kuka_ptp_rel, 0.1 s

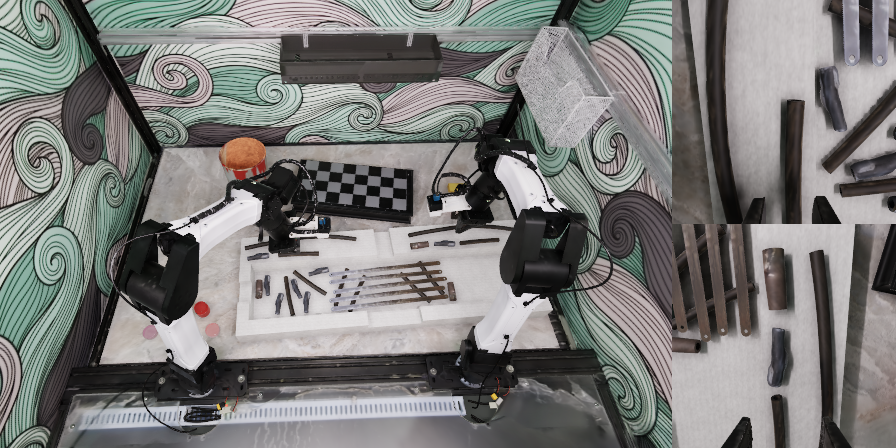R joints -7 104 89 -78 -12 -100, 325 -309 143, -1 20 -98, 100 5 -1, 36. L joints -28 101 73 -51 12 60, 298 97 97, 6 -29 -96, -100 0 -7, 25. Camera -180 21 918, 55 -3 -83, -4 -100 1

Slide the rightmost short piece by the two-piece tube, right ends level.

R: PTP_REL {A1 0.04, A2 0.17, A3 0.03, A4 -0.12, A5 0.06, A6 -0.09}
R: GRIP(36.1)
L: PTP_REL {A1 -0.09, A2 0.01, A3 -0.38, A4 0.32, A5 -0.09, A6 -0.02}
L: GRIP(24.2)
